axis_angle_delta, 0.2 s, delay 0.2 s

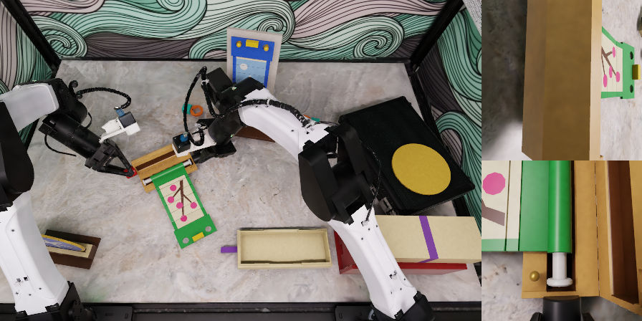R 382 90 37, -17 55 -82, 86 48 14, 24. L 331 258 55, -29 -69 -66, -64 -38 67, 28. Camera 11 -5 708, 47 -1 -88, 0 -100 1

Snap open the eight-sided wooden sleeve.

right position: -0.1 0.1 -0.2; rotation: -0.40 -0.55 0.73 1.1; gripper: 0.0
left position: 1.2 1.3 -1.7; rotation: 0.68 -0.60 -0.41 2.7; gripper: 2.8
